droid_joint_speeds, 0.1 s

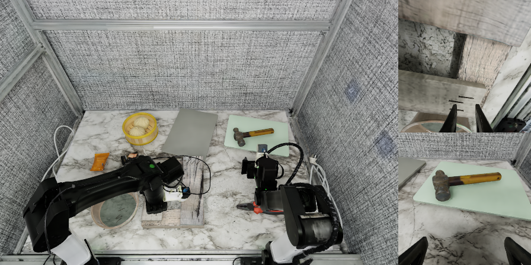R joints 3 89 22 42 5 2, 386 -307 74, 90 -7 -42, -6 -100 5, 92. L joints -51 95 71 -67 1 27, 179 82 88, -2 3 -100, -98 -22 2, 19. Camera -131 -64 872, 64 0 -77, 0 -100 0

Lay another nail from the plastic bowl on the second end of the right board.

[0.00, 0.00, 0.00, 0.00, 0.00, 0.00, 0.00, 0.88, -0.56, -0.54, 0.02, 0.00, 0.47, 0.80]
